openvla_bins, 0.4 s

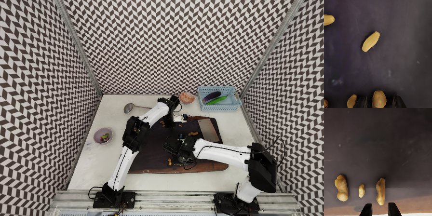R 100 281 783, -1 49 87, 100 -1 2, 20. L 59 122 957, 18 59 79, 13 78 -61, 29. Camera 865, 1 -63 -77

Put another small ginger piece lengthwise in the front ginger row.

128 128 128 128 128 128 50 128 124 123 128 128 128 0
